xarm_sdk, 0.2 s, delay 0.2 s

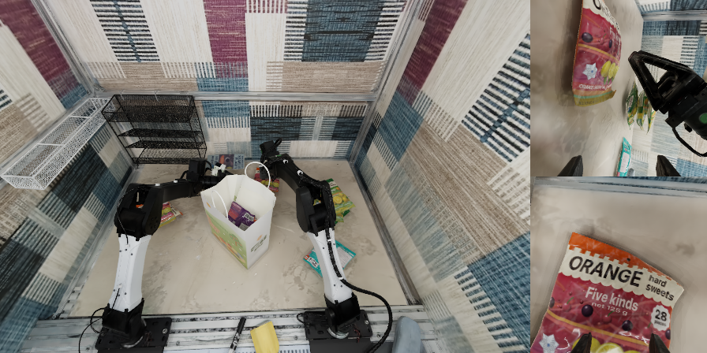R 585 -125 74, 57 3 -82, 7 -100 1, 40. L 516 22 90, 21 -93 -30, 5 -30 95, 51. Camera -109 -69 807, 68 -3 -73, -4 -100 1
right.set_servo_cartesian([584.8, -125.5, 73.8, 179.6, -34.8, 4.0])
right.set_gripper_position(365)
left.set_servo_cartesian([516.2, 22.1, 89.7, 107.6, -0.7, 12.5])
left.set_gripper_position(469)

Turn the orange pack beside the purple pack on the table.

right.set_servo_cartesian([583.6, -124.7, 72.5, 179.7, -34.5, 4.2])
left.set_servo_cartesian([515.0, 20.3, 80.4, 108.0, 0.1, 13.0])
left.set_gripper_position(478)
